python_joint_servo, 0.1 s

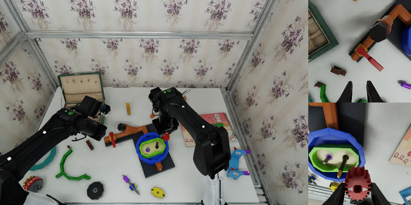R joints 29 114 106 -85 0 8, 316 -124 141, -4 -2 -100, 36 -93 1, 39. L joints -25 86 73 -56 -1 3, 309 165 157, 34 -14 -93, -45 -89 -3, 21. Camera -113 -62 867, 65 -1 -76, 0 -100 2
right.servo_j([0.498, 1.998, 1.849, -1.486, 0.005, 0.143])
right.gripper.move(0.039)
left.servo_j([-0.429, 1.499, 1.274, -0.974, -0.009, 0.051])
left.gripper.move(0.021)

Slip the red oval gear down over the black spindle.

right.servo_j([0.561, 1.968, 1.875, -1.505, -0.003, 0.223])
right.gripper.move(0.000)
left.servo_j([-0.431, 1.500, 1.273, -0.972, -0.012, 0.049])
